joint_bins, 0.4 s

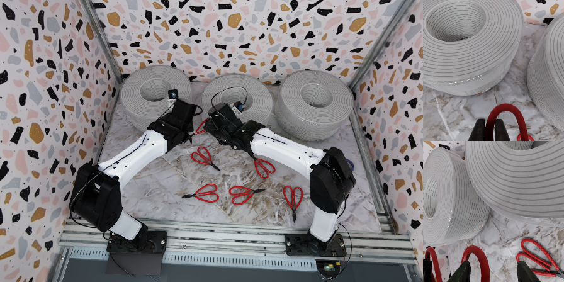R joints 48 107 86 -22 14 74, 378 51 186, 65 34 -67, -28 -71 -64, 42. L joints -29 87 66 -25 -30 -27, 399 182 200, 77 15 -62, 19 -98 0, 9. Camera -147 48 931, 52 1 -85, 2 -100 0

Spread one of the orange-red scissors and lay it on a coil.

128 126 127 128 127 128 114 128 128 128 127 128 128 0
